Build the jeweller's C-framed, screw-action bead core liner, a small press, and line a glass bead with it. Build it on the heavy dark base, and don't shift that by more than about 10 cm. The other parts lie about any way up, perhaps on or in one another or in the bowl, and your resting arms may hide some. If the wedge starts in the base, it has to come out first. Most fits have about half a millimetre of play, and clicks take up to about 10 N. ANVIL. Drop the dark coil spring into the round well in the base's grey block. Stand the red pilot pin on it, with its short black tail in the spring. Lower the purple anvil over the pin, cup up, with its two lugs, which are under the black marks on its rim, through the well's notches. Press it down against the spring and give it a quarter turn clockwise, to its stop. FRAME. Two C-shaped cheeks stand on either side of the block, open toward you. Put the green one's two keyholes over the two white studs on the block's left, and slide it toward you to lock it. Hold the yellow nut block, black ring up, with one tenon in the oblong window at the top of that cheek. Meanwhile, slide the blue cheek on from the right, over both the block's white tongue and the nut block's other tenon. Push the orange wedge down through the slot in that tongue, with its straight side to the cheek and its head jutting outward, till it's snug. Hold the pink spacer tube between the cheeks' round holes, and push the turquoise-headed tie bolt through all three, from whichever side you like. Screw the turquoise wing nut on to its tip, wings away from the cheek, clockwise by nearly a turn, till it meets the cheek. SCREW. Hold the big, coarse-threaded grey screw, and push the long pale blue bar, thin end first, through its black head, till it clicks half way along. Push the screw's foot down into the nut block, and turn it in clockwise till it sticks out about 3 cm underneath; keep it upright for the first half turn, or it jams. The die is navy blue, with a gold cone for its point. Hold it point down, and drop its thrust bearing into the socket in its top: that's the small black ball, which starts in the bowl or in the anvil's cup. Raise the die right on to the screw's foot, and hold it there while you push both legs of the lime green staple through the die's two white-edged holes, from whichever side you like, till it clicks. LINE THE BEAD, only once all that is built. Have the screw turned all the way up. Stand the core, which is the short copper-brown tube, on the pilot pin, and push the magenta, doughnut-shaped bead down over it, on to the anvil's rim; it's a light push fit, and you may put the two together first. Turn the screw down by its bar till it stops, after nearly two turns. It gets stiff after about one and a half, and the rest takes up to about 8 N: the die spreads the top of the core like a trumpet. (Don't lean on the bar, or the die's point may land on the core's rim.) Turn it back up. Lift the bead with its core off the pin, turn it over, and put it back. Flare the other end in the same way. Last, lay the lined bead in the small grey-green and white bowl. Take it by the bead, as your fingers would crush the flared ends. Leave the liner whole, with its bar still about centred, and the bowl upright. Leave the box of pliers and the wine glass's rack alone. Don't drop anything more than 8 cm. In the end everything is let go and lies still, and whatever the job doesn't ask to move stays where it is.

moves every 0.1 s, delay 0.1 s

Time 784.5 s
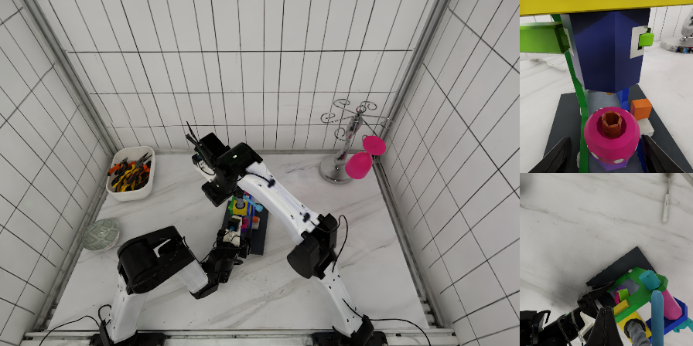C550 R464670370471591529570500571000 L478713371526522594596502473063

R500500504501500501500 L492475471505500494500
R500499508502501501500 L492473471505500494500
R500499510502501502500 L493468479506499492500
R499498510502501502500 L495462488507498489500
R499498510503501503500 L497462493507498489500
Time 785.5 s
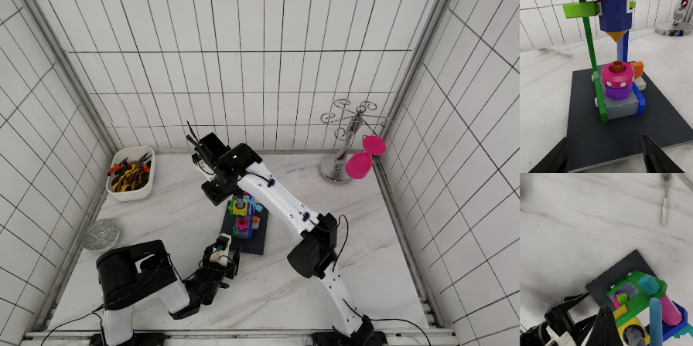C550 R464670372470591530571500571000 L470714354528528592595505470063

R501495510502501502500 L502467499506499489500
R501496510502501502500 L503468501507499489500
R501501508 L505469503507498490500
R501503507 L507470504507498490500
R500503506 L508470505507498489500
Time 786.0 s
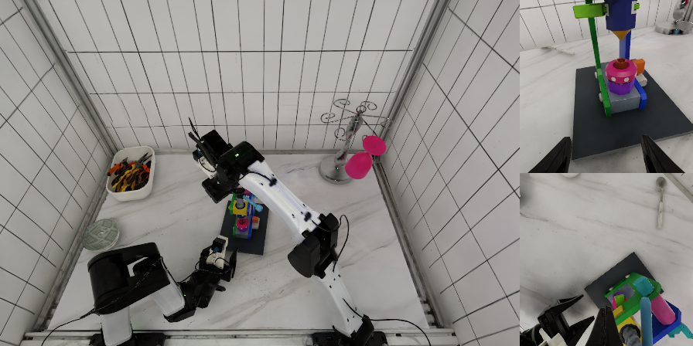C550 R464668373468589532571500570000 L468713352528529592595505469063

R500503506 L508469505507498489500
R500503506 L508468506508498489500
R499503505 L508470505507499489500
R499503503 L507477505506499491500
R498503502 L505484504504500494500
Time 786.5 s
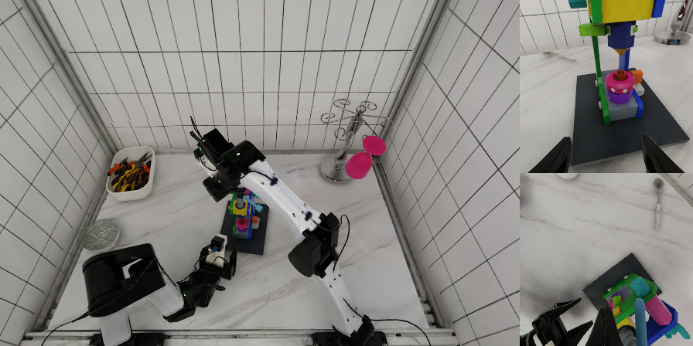C550 R464668374468589532571500570000 L469709353528524593596501471063

R498502501 L504491502503500497500
L502496501
hold
hold
L500502500
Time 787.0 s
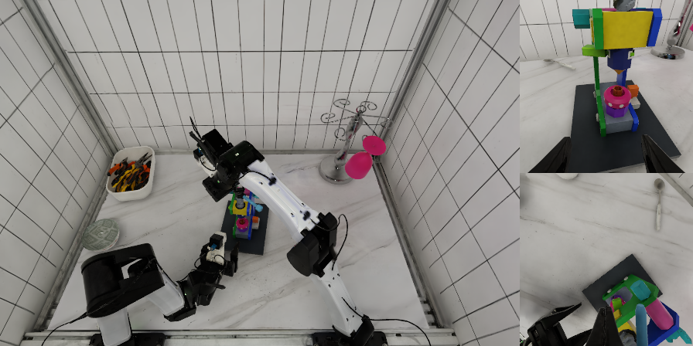C550 R464669375468589532571500570000 L470705354529519594596497471063

L500503500
L500503500
L500503500
L500503500
L500503500
L500503499
L500503500
L500503500
L500503499
L500502499
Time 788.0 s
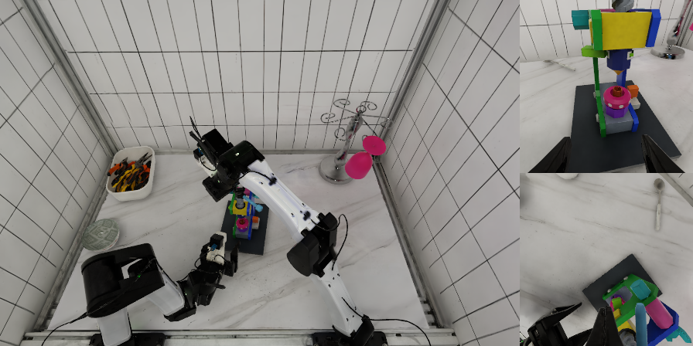C550 R464669375468589532571500570000 L470705354529519594596498471063

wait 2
R502500503501501501500
R503500505
R503500506
R505496508502502502500
R505496510502503502500
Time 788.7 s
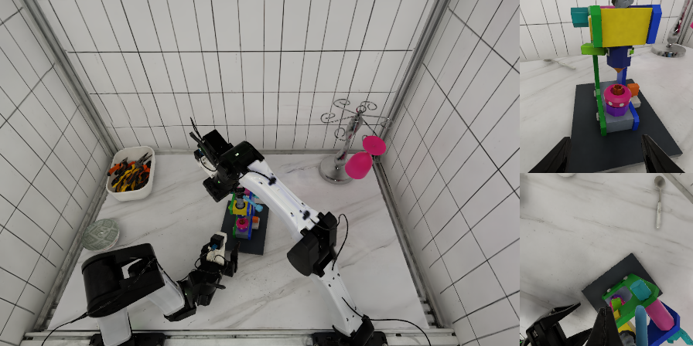C550 R464670375469590532572500570000 L470705354529520594596499471063

R505496510502503502500
R505496509502502502500
R505497510502503502500
R505497509501502502500
R506498509501502501500
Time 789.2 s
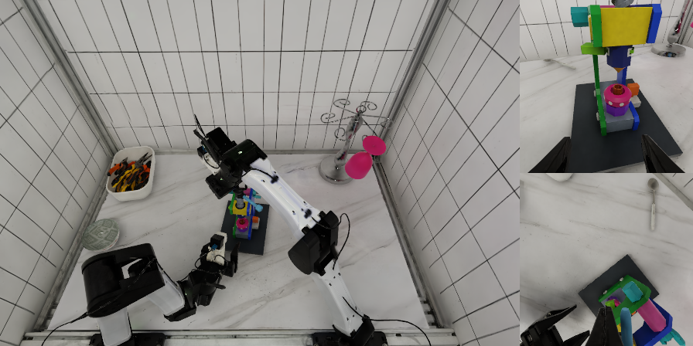C550 R466670378469589534573500568000 L470705354529520594596499471063

R506498509501503501500
R505498509
R506499509
R507500509500503501500
R507502509
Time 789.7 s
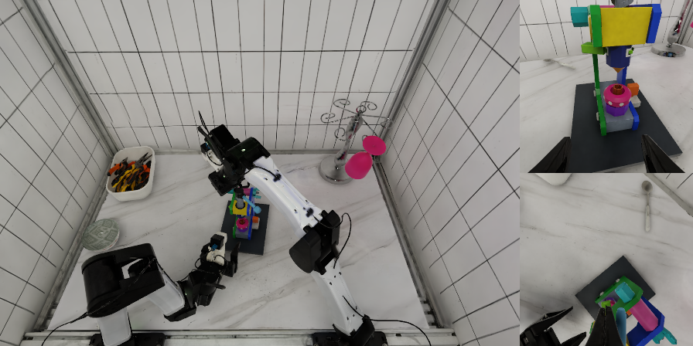C550 R468669380469588535575500566000 L470705354529520594596499471063

R508502509
R508502508500503500500
R507502507
R507502507
R509502507500503500500
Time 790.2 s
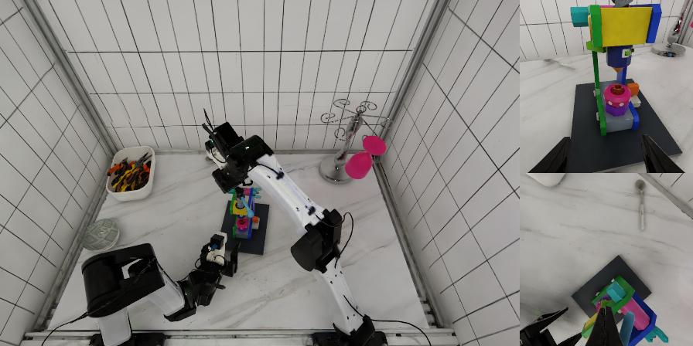C550 R470669382470588536576500565000 L470705354529520594596499471063

R509503507
R510503507
R510502506500503500500
R510500505
R510498504500503500500
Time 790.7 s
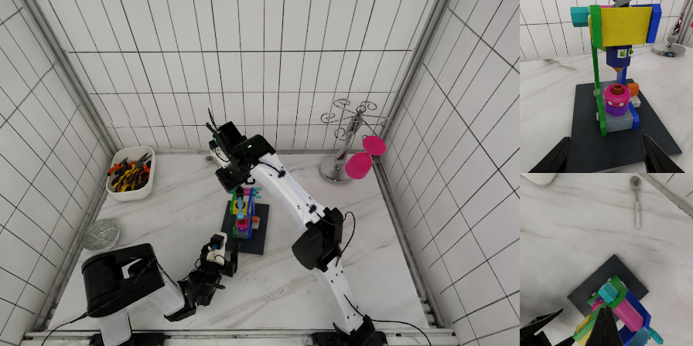C550 R472671384471589536578500563000 L470705354529520594596499471063

R512497503
R512496502
R510496501
R508495499
R508495498
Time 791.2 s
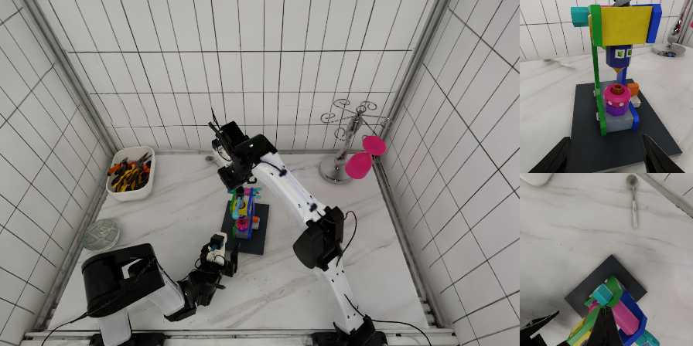C550 R473672386471589536579500562000 L470705354529520594596499471063

R509495498
R509495498
R508495498
R505495499
R502496499
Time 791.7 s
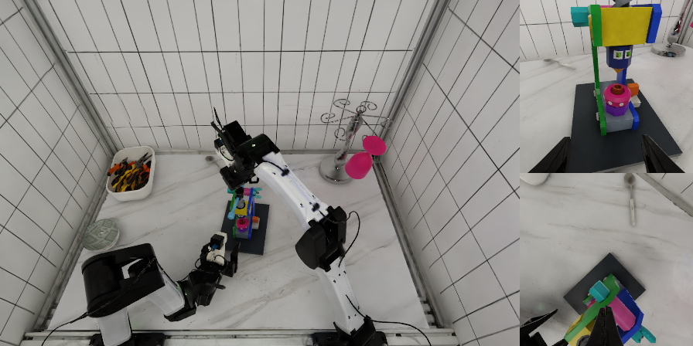C550 R475671386472589536579500561000 L470705354529520594596499471063

R499496498
R499495498
R498496499
R498497499
R498499500
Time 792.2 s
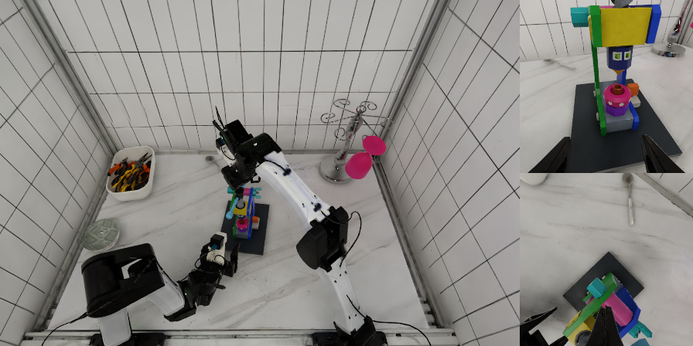C550 R476670386472589536580500561000 L470705354529520594596499471063

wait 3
R513504500496503497500
R528507499492505494500
R537510490488506491500
R543516483484506488500
R538521469483504488500
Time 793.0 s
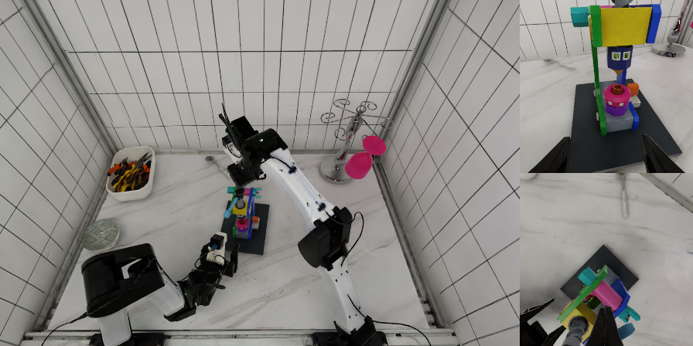C550 R483669385477592533582500558000 L470705354529520594596499471063

R533518460484501489500
R523513453486498490500
R513504452490496493500
R499503455493493495500
R487506453493490495500
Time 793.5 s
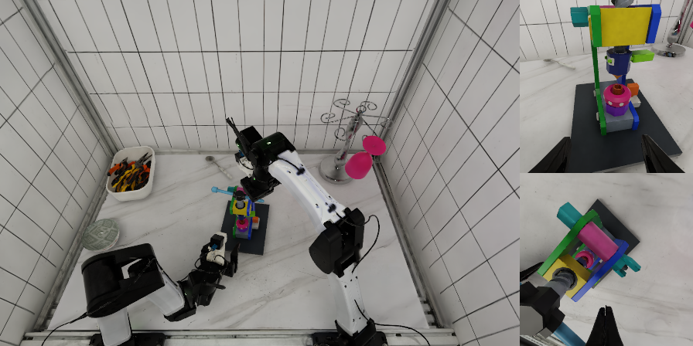C550 R494673370488598517582500557000 L470705354529520594596499471063

R474508460496488496500
R468509467497488497500
R463509479499489499500
R459508490500491501500
R457510506502494502500
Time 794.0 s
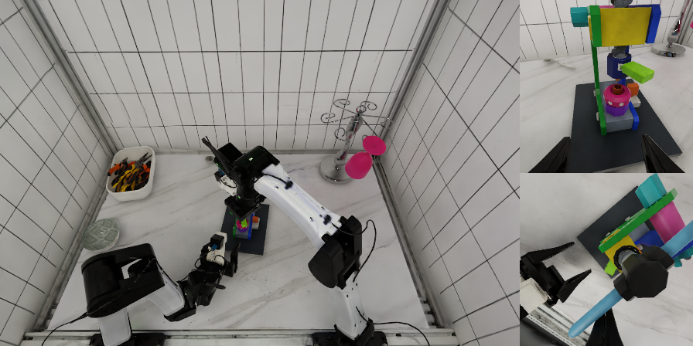C550 R482672357487598514572500570000 L470705354529520594596499471063

R456515515502496502500
R464518522502498503500
R472517523503500504500
R478515522504501504500
R483511518503501504500
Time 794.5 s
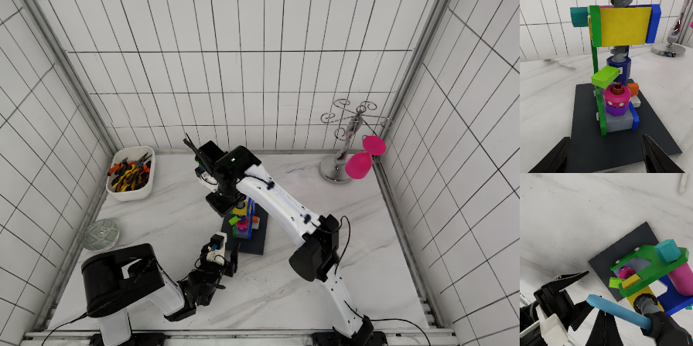C550 R469673362480596519568500573000 L470705354529520594596499471063

R486511520503502504500
R489512520503502503500
R490512520502502503500
R492513520502502502500
R493514520501503502500
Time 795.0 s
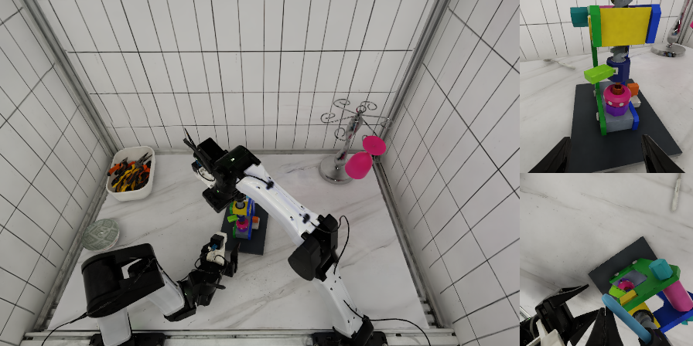C550 R466672367474594524569500573000 L470705354529520594596499471063

R493514518501502502500
R493513518501502502500
R493513518501502502500
R493514515
R494514512
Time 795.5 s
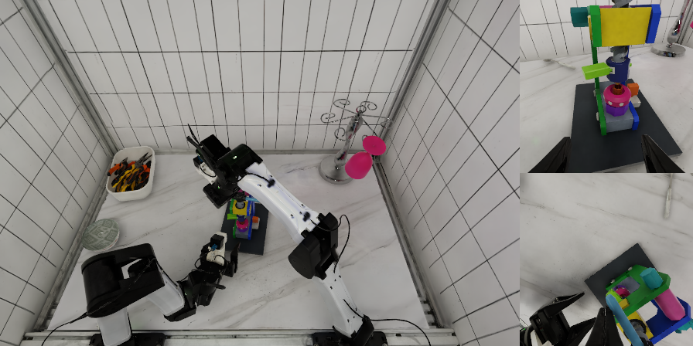C550 R465672371472592527570500571000 L470705354529520594596499471063

R494514509
R495514508
R495514508
R495514508
R496513507
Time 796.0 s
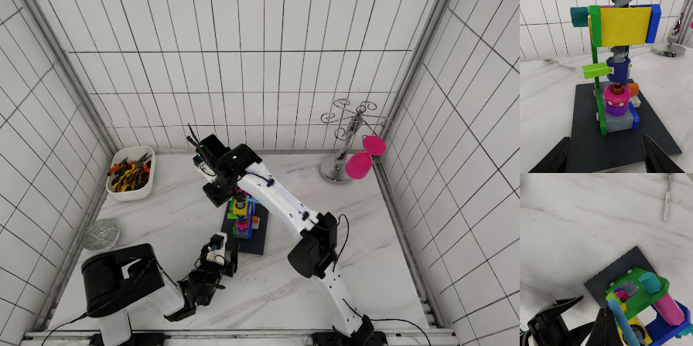C550 R464673372472592528570500571000 L470705354529520594596499471063

R498508504
R500502502
hold
hold
hold
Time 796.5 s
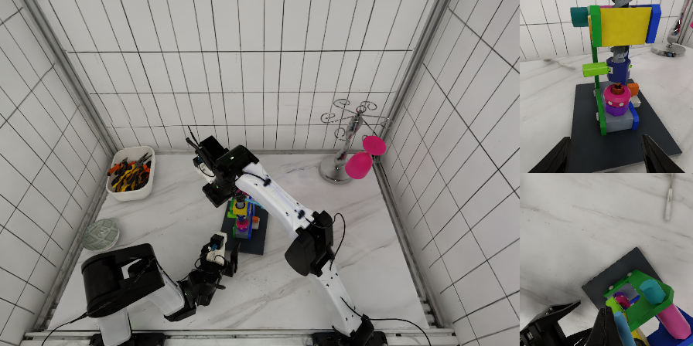C550 R464676373473592527571500571000 L470705354529520594596499471063

R506499512502503502500
R511499524503506503500
R521501531502508502500
R527502531500509500500
R532505523498509498500
R534508514496508496500
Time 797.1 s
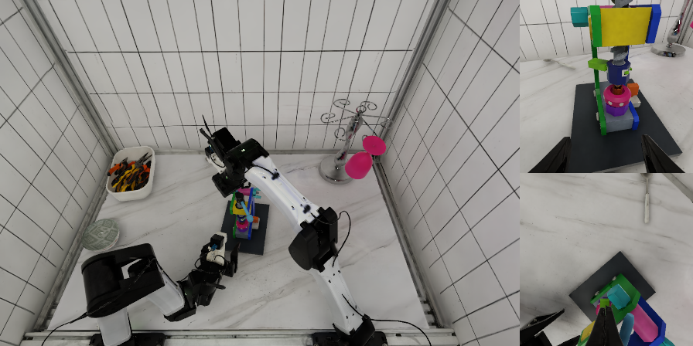C550 R471675384473591533577500564000 L470705354529520594596499471063

R539510499491507493500
R541510489488506491500
R541507476486505490500
R540503468485503489500
R535502458486501490500
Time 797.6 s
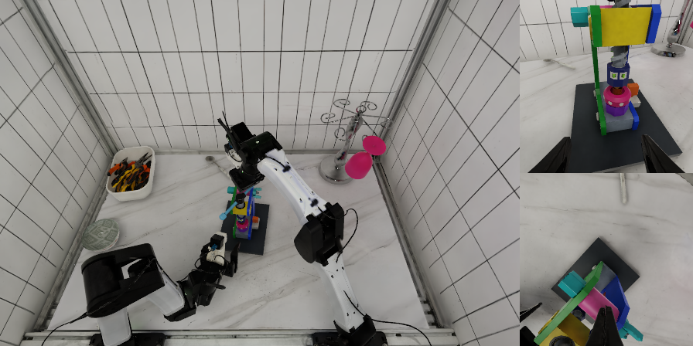C550 R484679386482595526583500556000 L470705354529520594596499471063

R532498452487500491500
R525498447488498491500
R516501447489496492500
R503501448491493494500
R490497446495489496500
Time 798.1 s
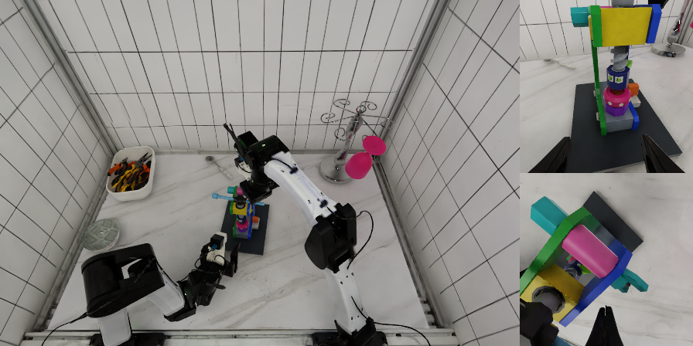C550 R493681373492599512582500557000 L470705354529520594596499471063

R486492455498490498500
R483490463499490500500
R482490471500491501500
R479493476499492500500
R473493477499491500500
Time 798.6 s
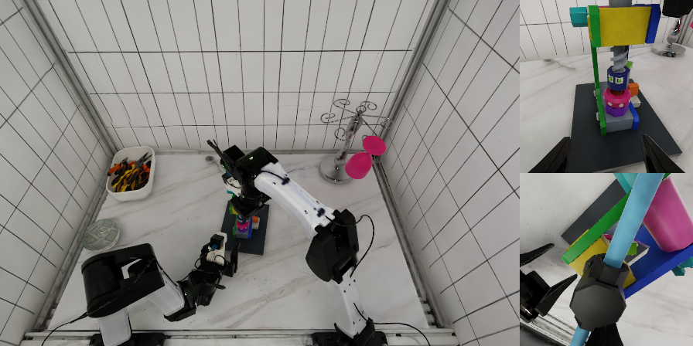C550 R487681361494599509576499565000 L470705354529520594596499471063

R465493481500491503500
R459498485501490505500
R456503492501491506500
R455502499502493507500
R455502507503494509500
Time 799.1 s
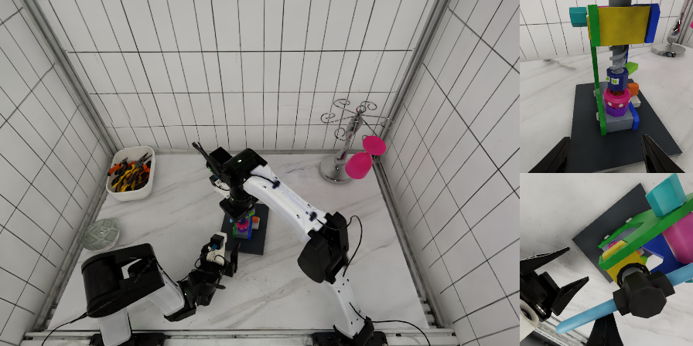C550 R480678359493599512571496570000 L470705354529520594596499471063

R460502513504496509500
R467500520506498510500
R470500526509500510500
R477499521508500508500
R481498525509501508500
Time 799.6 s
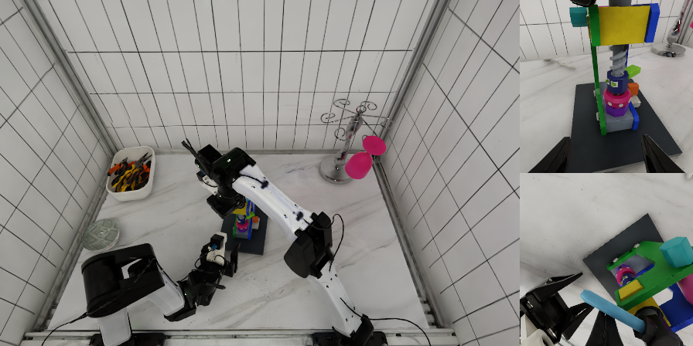C550 R470679364486598515569499572000 L470705354529520594596499471063

R483498528510502507500
R486498529510503507500
R490498530509503505500
R494498530509504505500
R496498531509504504500
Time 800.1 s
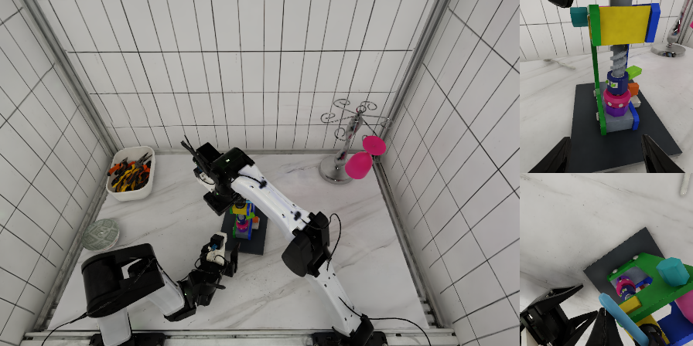C550 R467679367482596519569499572000 L470705354529520594596499471063

R499498531510505503500
R500498533511505503500
R501498536511506503500
R501498537512506503500
R501498537512506503500
R501498536512506503500
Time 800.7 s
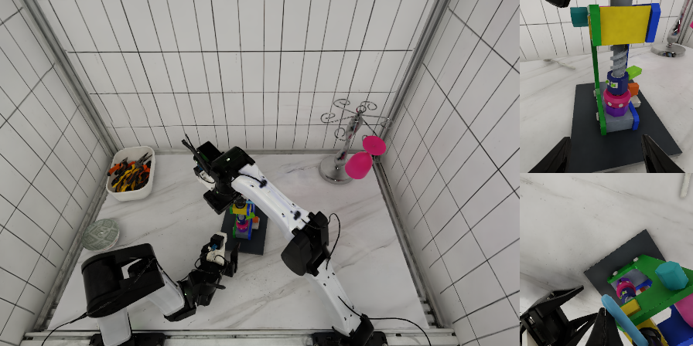C550 R466679368480596518570500572000 L470705354529520594596499471063

R501498536512506503500
R501498536512506503500
R501498536512506503500
R501498535512506503500
R501498535512506503500
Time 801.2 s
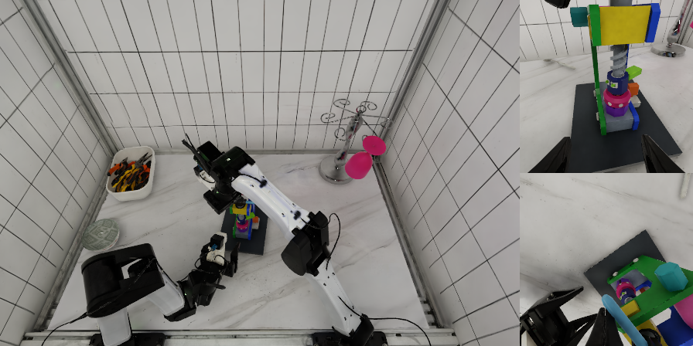C550 R466680368480596519570501572000 L470705354529520594596499471063

R502497535512506502500
R503496535512506502500
R503495535512506502500
R501496519508503501500
R500497504504501499500
R500498503503500499500
R504498489499499496500
R508499474496497494500
R508499475496497494500
R520498469494498492500
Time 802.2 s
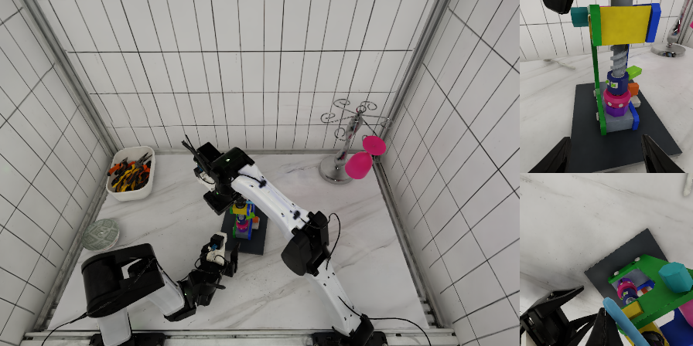C550 R467681367482597516569501572000 L470705354529520594596499471063

R529492466494499492500
R528489470496499494500
R533486476497501495500
R539489482497503495500
R533493486497503495500
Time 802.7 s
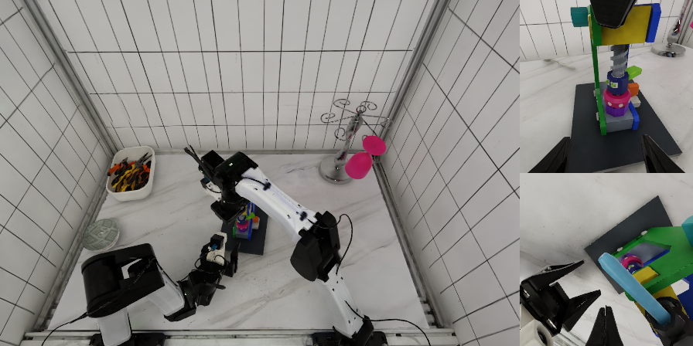C550 R475682358489599509569501572000 L470705354529520594596499471063

R536494497498506497500
R540495506500509498500
R534496504500507498500
R528492509501507500500
R521491512502506500500
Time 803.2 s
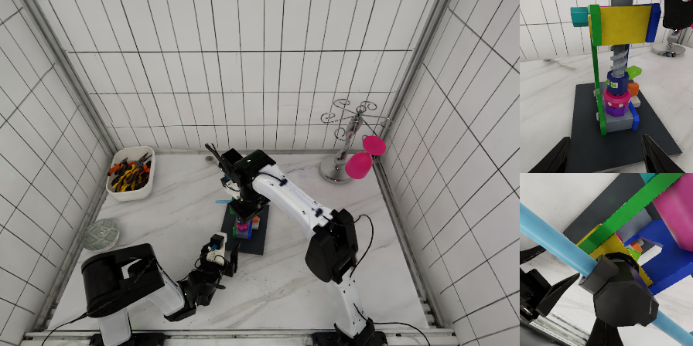C550 R488683360494600506576501565000 L470705354529520594596499471063

R518492514501506500500
R517492516501506500500
R512492519502506500500
R508498519501505500500
R501498524502504501500
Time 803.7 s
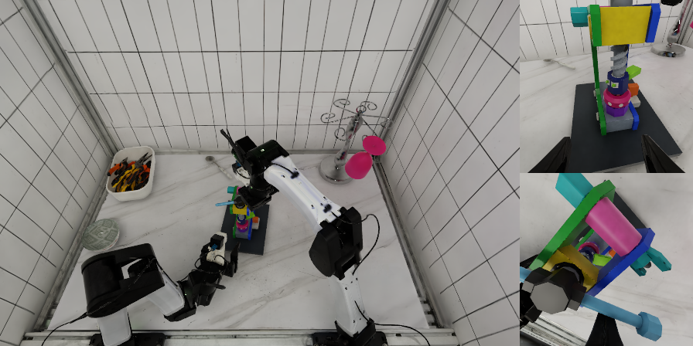C550 R492679369490599512581501558000 L470705354529520594596499471063

R496492529504503502500
R486492530507501504500
R478495528509499505500
R483501515506499503500
R474502514507497504500
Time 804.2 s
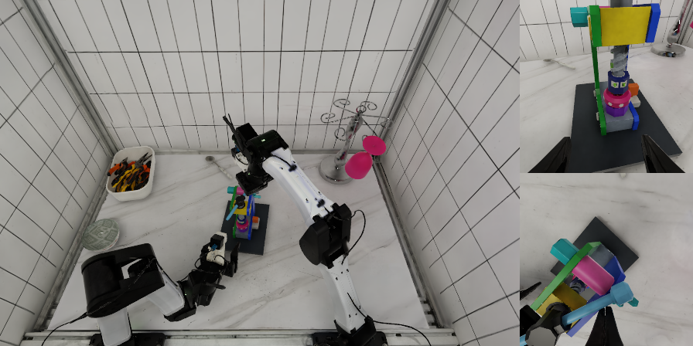C550 R489677381485597521583501556000 L470705354529520594596499471063

R465502512509495505500
R467502509508495505500
R461502499507493504500
R458501492505492503500
R465504491503493502500
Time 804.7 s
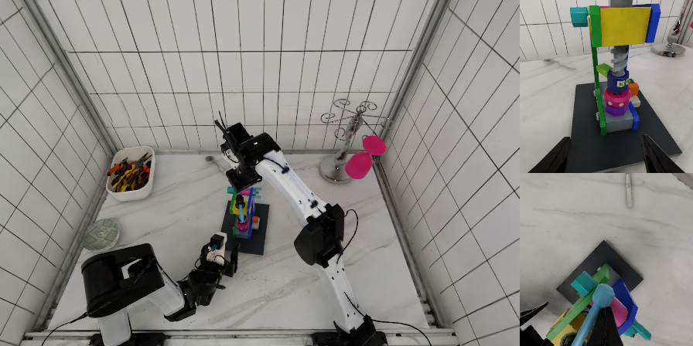C550 R479676385478593529581500559000 L470705354529520594596499471063

R465506482501492501500
R467507474500491500500
R474507477500493499500
R479507467496492496500
R486505458493492494500
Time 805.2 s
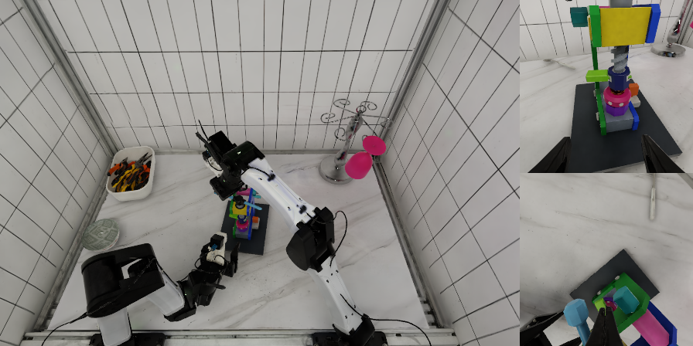C550 R467678380474592530575499567000 L470705354529520594596499471063

R493504463493493494500
R503505458490494491500
R513504454488495488500
R515503459489496489500
R524501456489497488500
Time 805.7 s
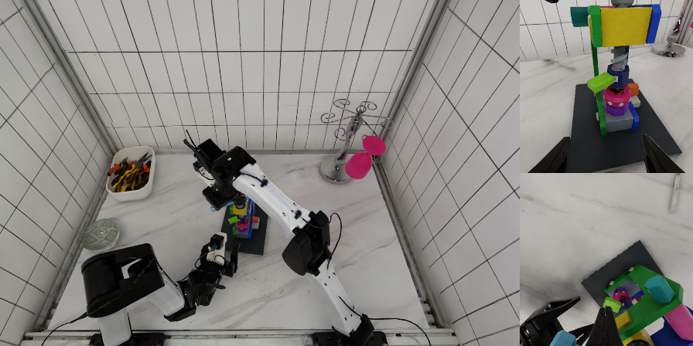C550 R465679371478595523570499571000 L470705354529520594596499471063

R533498456489498489500
R531495462491499491500
R535491469492501493500
R536492476493502494500
R538494479493503493500
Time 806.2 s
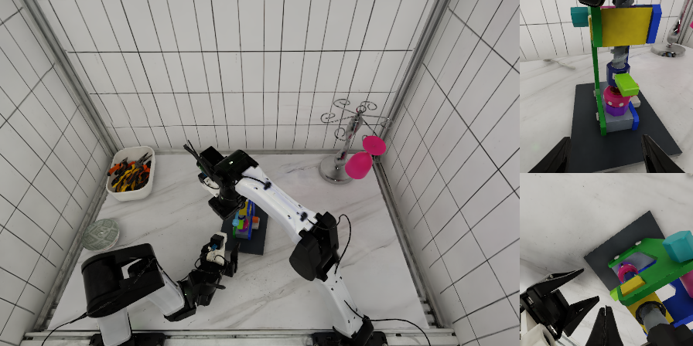C550 R472680361486598514569499572000 L470705354529520594596499471063

R530493483495502495500
R527493490497503496500
R525493492497503497500
R524493494498504498500
R523492495498504498500
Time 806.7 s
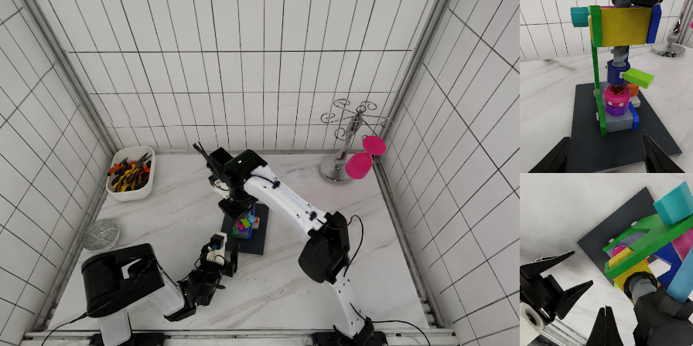C550 R480680359490599510572500570000 L470705354529520594596499471063

R520492494499503498500
R518492495
R518492494499502499500
R518492495499503499500
R515492494
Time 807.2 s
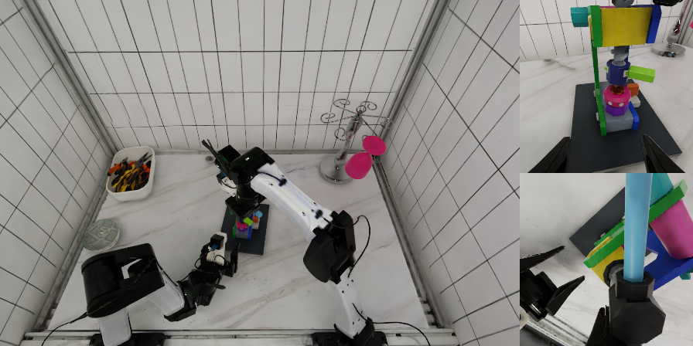C550 R484679360491599510574500567000 L470705354529520594596499471063

R513492494
R513493494
R512493495
R512493495
R512493495
R512494495
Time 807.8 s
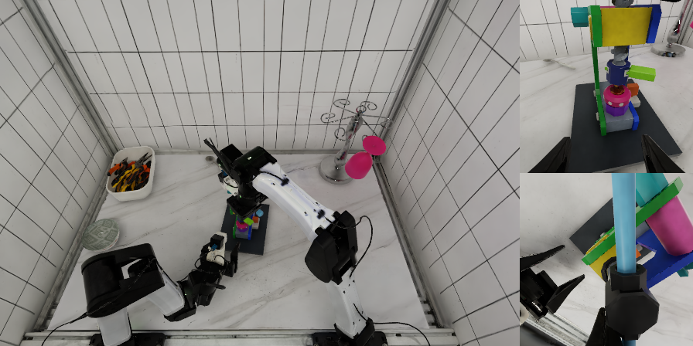C550 R485679360490599509575501566000 L470705354529520594596499471063

R509496496
R505499497
R501501498
R499502499
R499502499
